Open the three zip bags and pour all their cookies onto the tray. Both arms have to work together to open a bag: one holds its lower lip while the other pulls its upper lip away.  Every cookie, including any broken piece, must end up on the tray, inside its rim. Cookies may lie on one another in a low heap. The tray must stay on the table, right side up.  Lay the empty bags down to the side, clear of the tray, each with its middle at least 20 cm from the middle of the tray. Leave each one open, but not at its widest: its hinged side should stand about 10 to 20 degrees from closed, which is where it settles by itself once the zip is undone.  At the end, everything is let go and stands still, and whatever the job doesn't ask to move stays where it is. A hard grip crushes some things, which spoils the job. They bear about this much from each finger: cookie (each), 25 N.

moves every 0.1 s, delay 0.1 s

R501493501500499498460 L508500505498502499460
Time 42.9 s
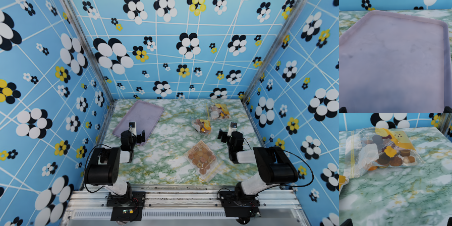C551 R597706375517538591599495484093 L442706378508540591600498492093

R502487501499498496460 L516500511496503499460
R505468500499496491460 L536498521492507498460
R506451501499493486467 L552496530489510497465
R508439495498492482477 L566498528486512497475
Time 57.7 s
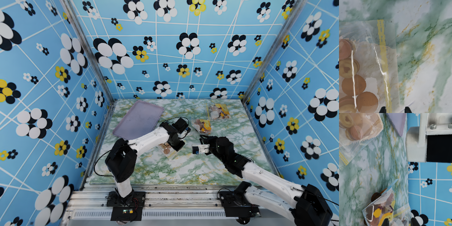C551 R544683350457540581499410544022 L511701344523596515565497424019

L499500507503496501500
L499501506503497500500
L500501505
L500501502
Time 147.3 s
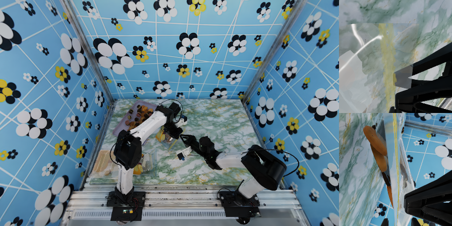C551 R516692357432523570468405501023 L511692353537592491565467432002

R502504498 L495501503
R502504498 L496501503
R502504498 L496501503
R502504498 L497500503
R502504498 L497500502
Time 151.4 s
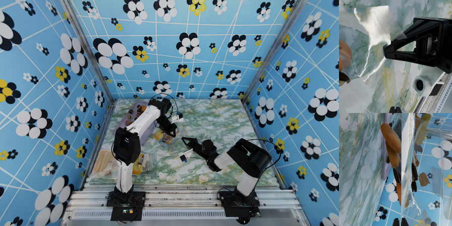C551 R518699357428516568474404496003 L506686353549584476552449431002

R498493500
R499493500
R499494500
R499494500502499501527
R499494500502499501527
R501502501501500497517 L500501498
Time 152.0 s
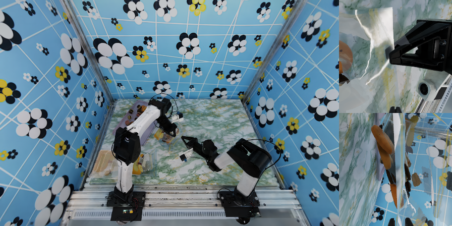C551 R517694357426509567481402492020 L506687354550584476551450430002

R503521501496502491500 L498497494
R505531502494503488500 L497496492498499502498
R505532502493503488500 L497496492498499502498
R505531501493502488500 L497496493498499502498
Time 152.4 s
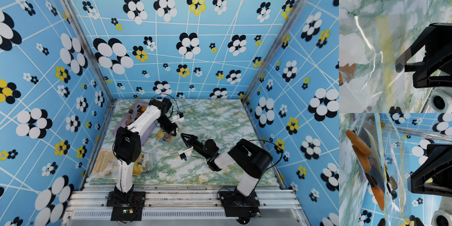C551 R517689357425502566486402487029 L507687355550583477551451429002

R505531501492502489500 L496497493498499502498
R511527494492502491528 L493495496499498502498
R517521488493502493528 L490494499500497501498
R528513487493504497515 L477489505501492501498
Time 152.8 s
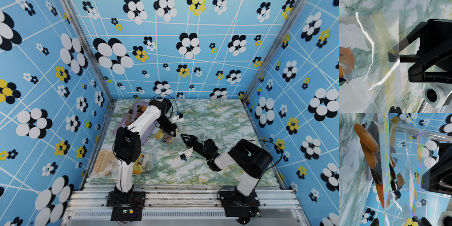C551 R518693356426507567480403488049 L506688354549584476552449431002

R536504491494506500500 L465484512502487501498
R543497506493511505500 L451479519503481501498
R546494517492514508500 L446477521504479501498
R547494524491516511500 L444479519504478502498
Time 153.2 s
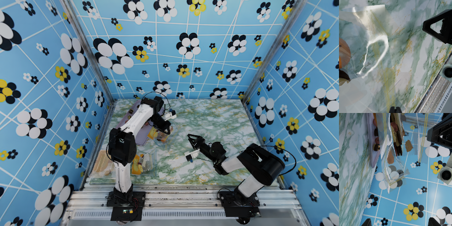C551 R529690356432506573481402490056 L495684358552584483561450439002

R549495525490517513500 L445480519503478502498
R550496522490517514500 L445485518502480502498
R552494520491517515500 L445489518502481502498
R552494517492516516500 L445494517502483502498
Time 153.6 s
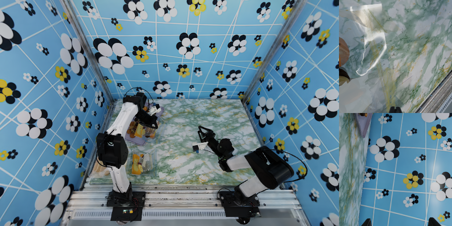C551 R543684364446500584491401494056 L479678363554584496573451452002

R553495515492516516500 L445496517503484502498
R544499511492513515500 L445498516504485502498
R536501507493511513500 L445499516504486503498
R520507503493506509500 L444500516504487503498
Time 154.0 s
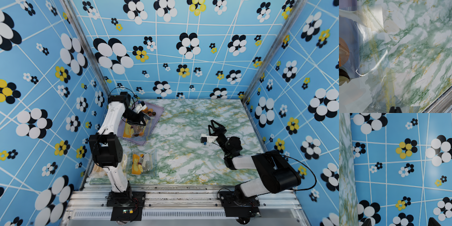C551 R562677371464492593506400494056 L459678369552585507583452471002

R510511501493503506500 L444501518504488503498
R504513499493501504500 L444502520505488503498
R502513499493500503500 L443504522504488503498
R502513499493500502500 L450508524503491505498
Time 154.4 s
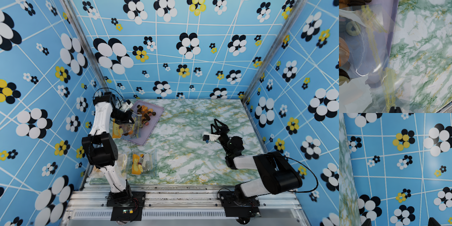C551 R565676372468491594510401494056 L443677373550585517586453483002

R502513499493500502500 L456510526503493508498
R502512499494500502500 L470510529503497512498
R501510499496500501500 L480511531503500516498
R500506499 L485511535504502519498
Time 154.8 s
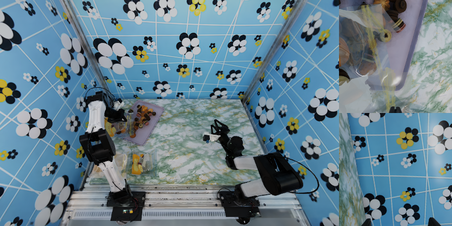C551 R566678372469494595512401498056 L429679379542588522591458491002

R500503500 L488512538504502521498
L490512538504503522498
L488512538504502523498
L488512534505504523498
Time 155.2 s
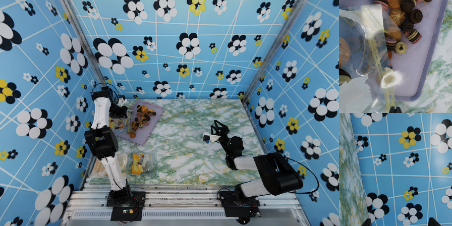C551 R566679371469496595512401499056 L428682387528593522596475486002

L489511531505505522498
L490510528505507521498
L491508527505510521498
L492508527506511521498
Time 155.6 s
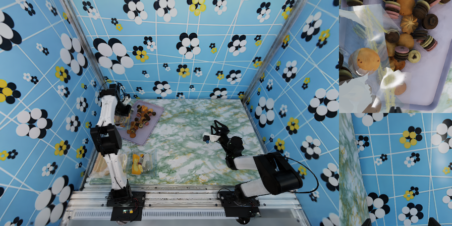C551 R566679371469496595512401500056 L429684393513597522598491480002

R499498500 L493508527506512521498
R499498500 L493508527506513522498
R499498500 L493508528506513522498
R499498500 L493508528506512522498
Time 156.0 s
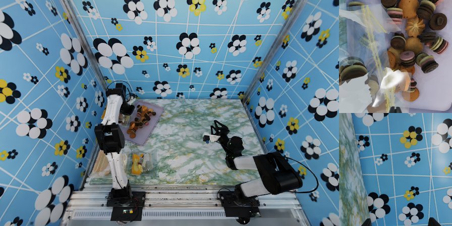C551 R566679371469496595512401500056 L430687397501597523594507467002

R499498500 L494508527507512521498
R499498499 L495508524508511521498
R500498500 L497511520508511521498
L498509516509510522498
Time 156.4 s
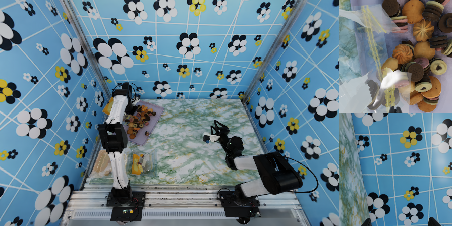C551 R566679371469496595512401500056 L431691401488596526587523456002

L499498516513510521498
L500489519516510521498
L500485520517510520498
L500488521517509520498
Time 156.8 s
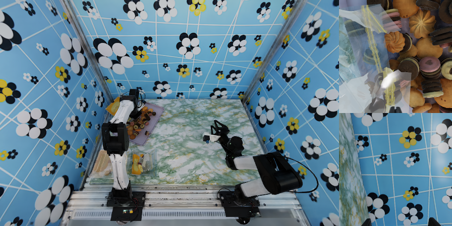C551 R566679371469496595512401500056 L434697400476592531575538446002

L500492520516509520498
L501492520516509520498
L502490521517508520498
L503488522519506520498
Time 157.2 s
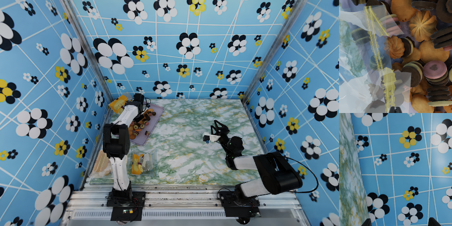C551 R566679371469496595512401500056 L435700401466585540561553441002

L504487522521505519498
L505487521522503519498
L505487521522502518498
L506486521523501518498
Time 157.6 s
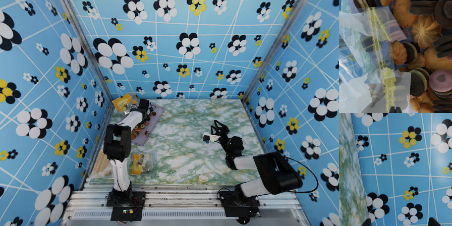C551 R566679371469496595512401500056 L437702402455573552546568443002

L507485520523501517498
L506483519524500516498
L506480518525500515498
L504478517525499515498
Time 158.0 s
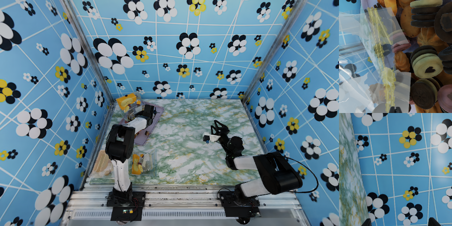C551 R566679371469496595512401500056 L440703404448557563531582452002

L503477515525499514498
L503478514525498514498
L502481512525497514498
L502484510523497513498
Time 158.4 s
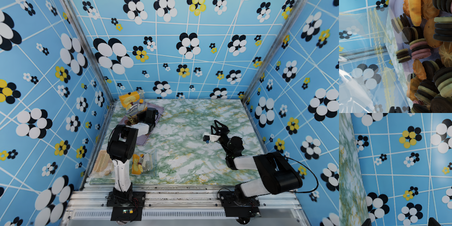C551 R566679371469496595512401500056 L442700407445540573520591465002

L501485507522497513498
L500483505520497510498
L500483503519496508498
L499485500515496505498
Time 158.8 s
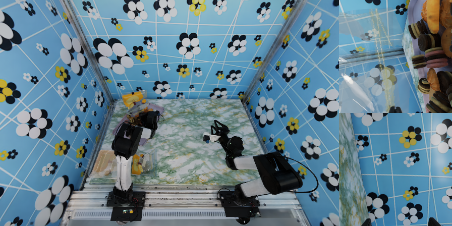C551 R566679371469496595512401500056 L444698410442519579506598480002

L498489499511496502498
L497494497507496501498
L497499498505497500498
L497501498505497500498
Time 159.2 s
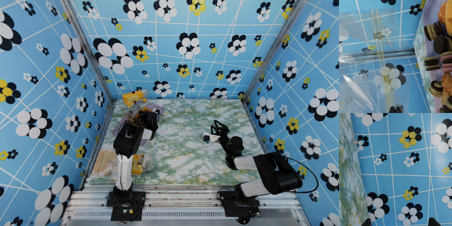C551 R566679371469496595512401500056 L444695410441512580503599488002

L498502498504497499498
L498502498503497499498
L499502498
hold
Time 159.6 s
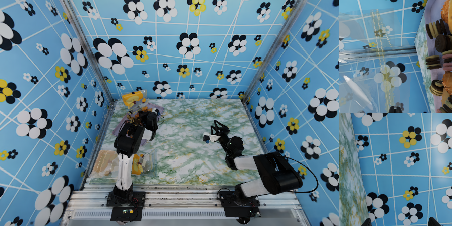C551 R566679371469496595512401500056 L443695410439510579503599490002

hold
hold
hold
hold
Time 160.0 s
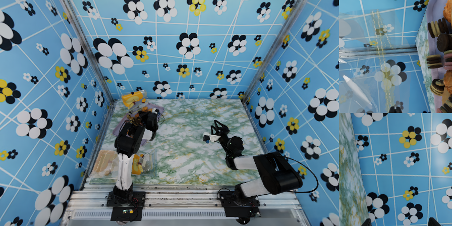C551 R566679371469496595512401500056 L443695410439509578503600492002

L506499497500501497498
L513497495500501495498
L525493487500501490498
L535486481500501485498
L539479476502501479498
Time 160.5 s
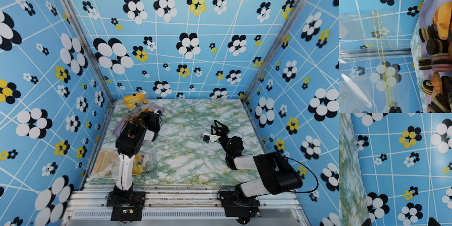C551 R566679371469496595512401500056 L447697408440512579507599491002

L539475474502500476498
L537479474501500474498
L536484474499500473498
L537489472496500471498
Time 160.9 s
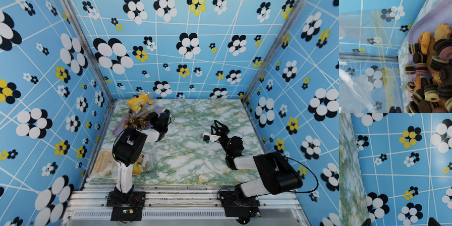C551 R566679371469496595512401500056 L464691401448524582531595492002

L538491471494500469498
L541493470490500466498
L541495467487500464498
L541498465482499463498
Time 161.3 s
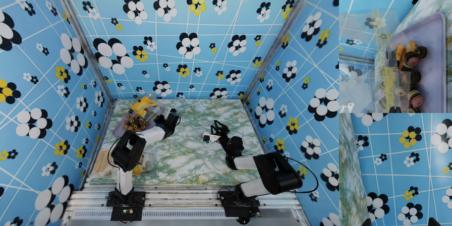C551 R566679371469496595512401500056 L479690394460541582557581487002

L540501461478497463498
L539503461473495465498
L537506459470493467498
L534514459466491470498
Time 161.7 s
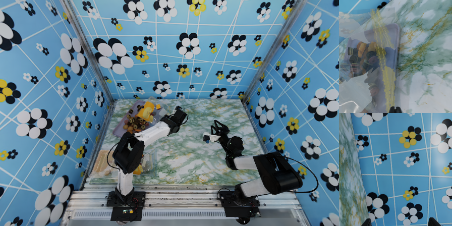C551 R566679371469496595512401500056 L495688387480565573583551478002

L531523457462490473498
L529527455459488476498
L527523455459486477498
L525519455460483478498
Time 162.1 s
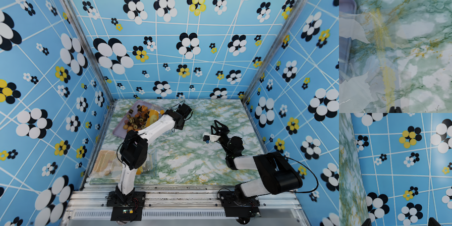C551 R566679371469496595512401500056 L508692379497587549596516477002

L523516455461481479498
L522515456462479480498
L522514458462477480498
L520513461463475481498
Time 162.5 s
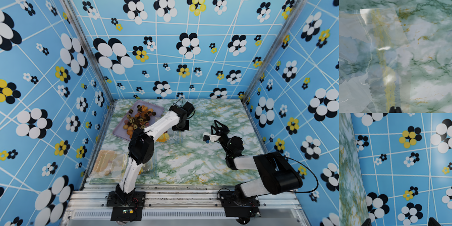C551 R566679371469496595512401500056 L517697372511596524599491490002

L520511464465473481498
L517510469470476484498
L514510473473478486498
L508514480480485491498
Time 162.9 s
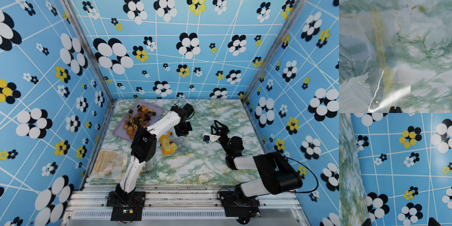C551 R566679371469496595512401500056 L525703362528596498593473523002

L504515486486490494498
L500511492491494496522
L498509494494497498522
L496504495495498499515
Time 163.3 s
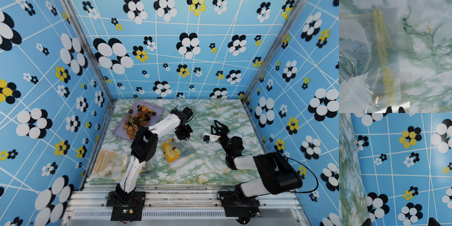C551 R566679371469496595512401500056 L528708359535593491589471536015

L495501495495499500500
L492494495495500500500
L489489496495500501500
L484474497495500501533
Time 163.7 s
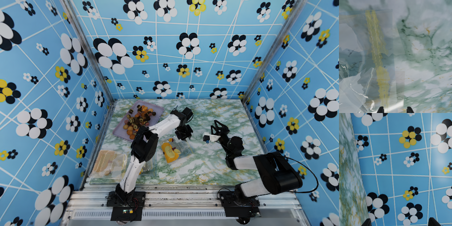C551 R566679372469496595512401500056 L528709360536593491588469537022

L481459499496500500533
L480452497496501501517
L479450493495502501500
L482461488494503502500
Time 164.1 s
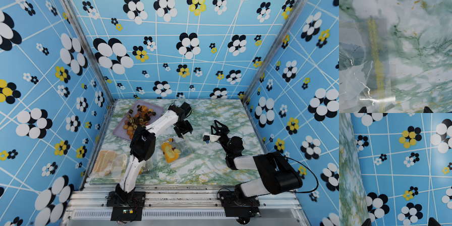C551 R566679372469496595512401499056 L526701363537593493587468539055

L484474484493503502500
L485489483492503503500
L487495484493502503500
L489494488494502502500
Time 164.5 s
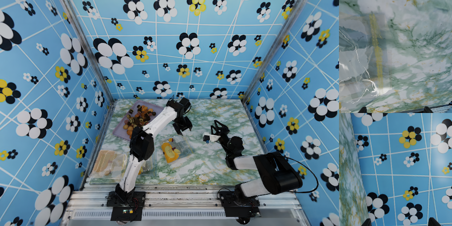C551 R566679372469496595512401499056 L524692363537593493587468538055

L491494490495502501500
L491494490495502501500
L492493491496502501500
L493494492496502501500
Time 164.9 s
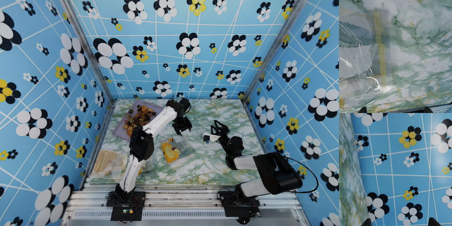C551 R566679372469496595512401499056 L524692362536593491587470538055

L495495494497501501500
L496498495
L498501497
L499502499
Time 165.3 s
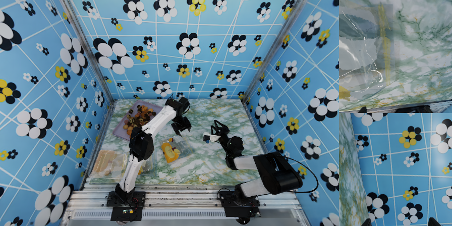C551 R566679372469496595512401499056 L522690360536593488588471538055

hold
hold
hold
hold
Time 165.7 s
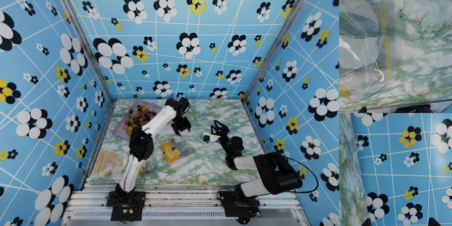C551 R566679372469496595512401499056 L522690360536593488588471538055

hold
hold
hold
hold
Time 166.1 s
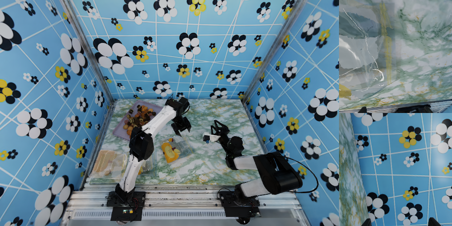C551 R566679372469496595512401499056 L522690360536593488588471538055

hold
hold
hold
hold
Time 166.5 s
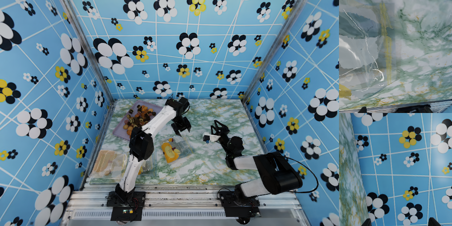C551 R566679372469496595512401499056 L522690360536593488588471538055

hold
hold
hold
hold
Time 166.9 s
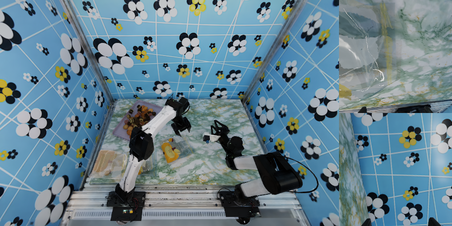C551 R566679372469496595512401499056 L522690360535593487588472538055

done
